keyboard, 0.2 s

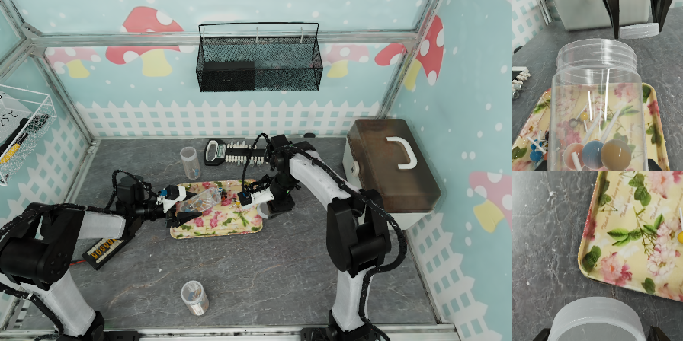R 41 747 460, -31 95 -3, -34 -8 94, 56. L -173 750 470, 93 25 28, 24 18 -95, 55. Camera 864, 1 78 63, 100 -1 0

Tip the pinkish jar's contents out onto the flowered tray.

R> d15 f14 s1 l3 x11 L> d11 f7 w1 k2 e1 j3 x40
